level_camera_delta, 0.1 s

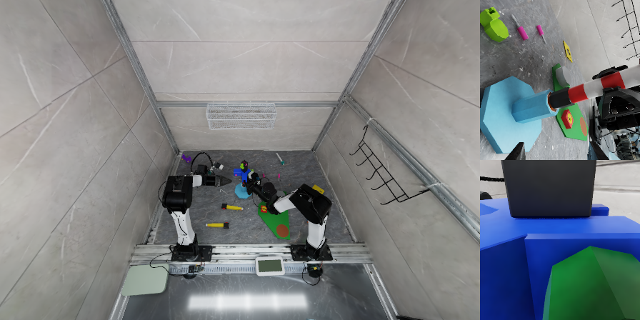R 30 752 489, -70 2 72, 72 0 70, 20. L -68 798 496, 97 20 9, 22 -86 -45, 48. Camera 910, 0 76 65, 100 0 0

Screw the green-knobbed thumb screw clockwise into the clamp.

R497488498502481500480 L500500500500500500500
